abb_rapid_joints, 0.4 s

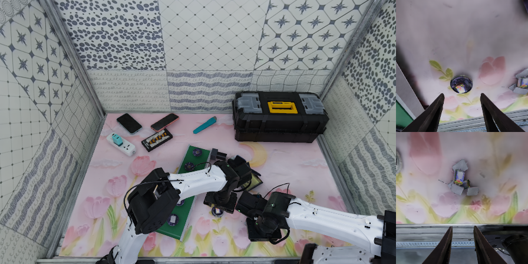R joints 56 72 43 -60 1 56, 100 -151 67, -1 0 -100, 0 -100 0, 34. L joints -58 119 90 -61 -1 -38, 211 -26 45, -1 1 -100, -34 -94 0, 60. Camera -111 59 887, 64 0 -77, 0 -100 0
T_ROB_R: MoveAbsJ [56.0,72.2,42.5,-60.3,1.0,56.3], vmax, fine, tool0;
T_ROB_R: g_MoveTo 33.5;
T_ROB_L: MoveAbsJ [-58.4,119.1,89.5,-60.9,-1.5,-37.7], vmax, fine, tool0;
T_ROB_L: g_MoveTo 60.5;

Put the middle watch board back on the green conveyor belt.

T_ROB_R: g_MoveTo 34.3;
T_ROB_L: MoveAbsJ [-57.7,120.9,87.9,-57.6,-1.4,-36.9], vmax, fine, tool0;
T_ROB_L: g_MoveTo 59.7;
